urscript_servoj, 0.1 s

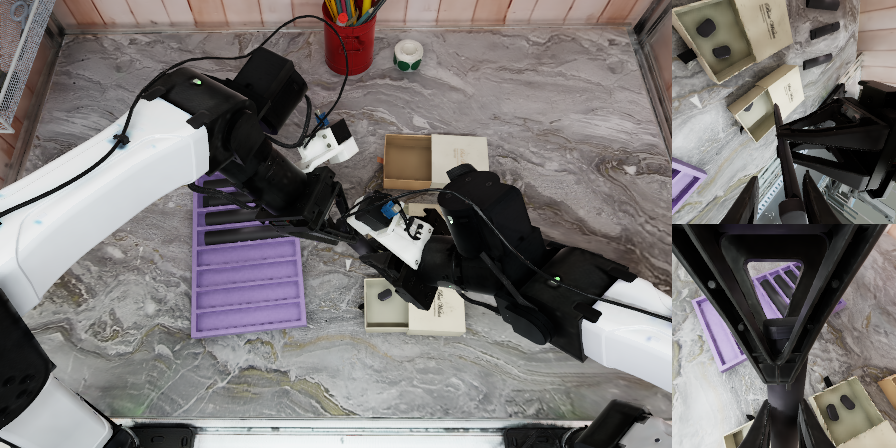R joints 41 73 40 -7 -18 -17, 236 -32 133, 33 70 -63, 91 -42 1, 20. L joints -32 104 85 -61 45 -13, 249 9 162, -27 -65 -71, -28 -65 71, 32. Camera 29 8 693, 40 1 -92, 0 -100 -1
servoj([0.7090, 1.2794, 0.6916, -0.1241, -0.3095, -0.2915]) # right
rq_move(199) # right
servoj([-0.5536, 1.8132, 1.4809, -1.0680, 0.7806, -0.2205]) # left
rq_move(165) # left

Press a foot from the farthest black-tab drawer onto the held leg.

servoj([0.7021, 1.2851, 0.6751, -0.1695, -0.3019, -0.2958]) # right
rq_move(255) # right
servoj([-0.5208, 1.8048, 1.5174, -1.1278, 0.7806, -0.1918]) # left
